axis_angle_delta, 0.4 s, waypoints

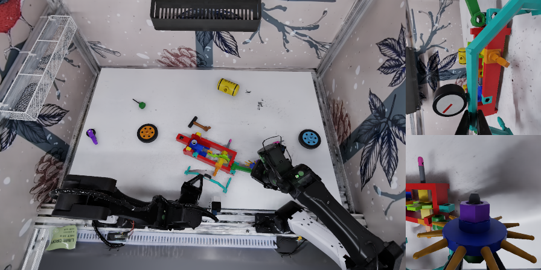R 160 -201 103, 36 22 -91, -38 -86 -35, 25. L 137 6 92, 88 -39 -26, -24 10 -97, 9. Camera -100 -22 908, 45 3 -89, 4 -100 -1

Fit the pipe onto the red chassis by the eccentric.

right position: 0.7 -0.5 0.6; rotation: 0.33 0.94 -0.07 8.6; gripper: 0.0
left position: 0.0 0.0 0.0; gripper: 0.0
